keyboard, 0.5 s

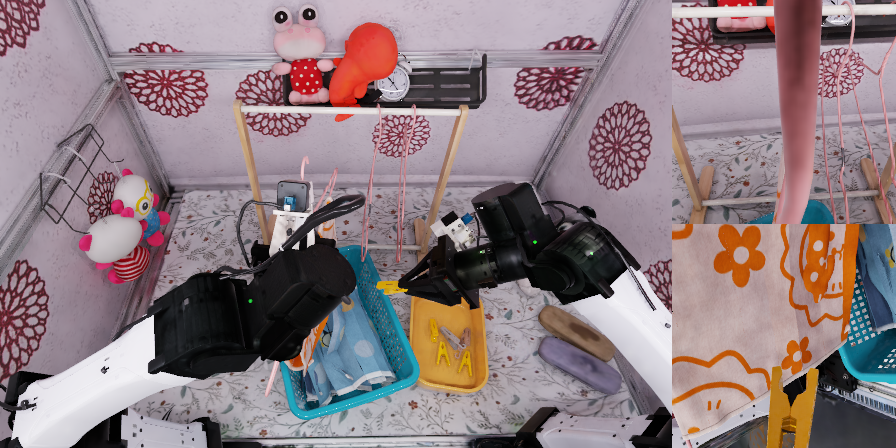R 110 526 315, -77 63 12, 61 77 -17, 12. L -42 419 339, 11 26 96, 99 1 -12, 4. Camera 886, 0 77 64, 100 1 0

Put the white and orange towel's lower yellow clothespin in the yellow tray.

R> d37 f34 w15 i2 e6 l4 x12 L> d9 f3 w15 k1 q4 x4
